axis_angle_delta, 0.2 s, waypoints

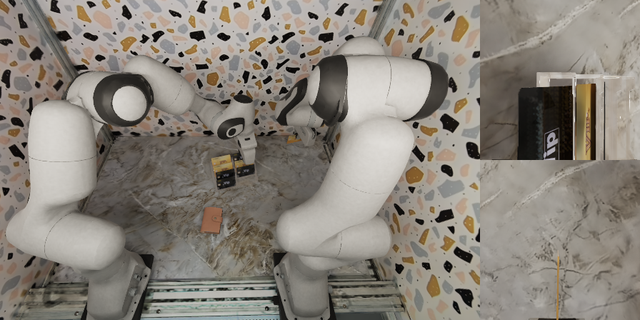R 523 -360 174, 7 0 -100, 96 25 7, 1. L 456 -113 118, -6 -2 -100, -96 -27 6, 54. Camera -208 -72 868, 65 -3 -76, -2 -100 2

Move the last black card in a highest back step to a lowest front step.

right position: 0.0 0.0 0.0; gripper: 0.0
left position: 0.4 -0.2 0.0; rotation: 0.55 -0.75 -0.36 0.4; gripper: 5.6
